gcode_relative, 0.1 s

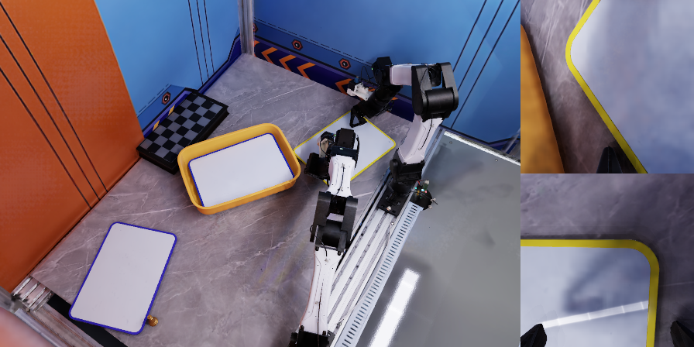R 220 -483 25, 31 9 -95, -30 -93 -19, 88. L 277 -205 13, 62 -10 -77, -72 -45 -52, 0. Camera -39 547 1175, 31 -47 -83, -84 -54 -1

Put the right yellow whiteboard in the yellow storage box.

T1 G91 G1 X0.8 Y3.3 Z0.2 A0.2 B-0.1 C0.3 S89.8
T2 G91 G1 X-4.0 Y2.4 Z-7.7 A0.9 B1.1 C-0.4 S0.0
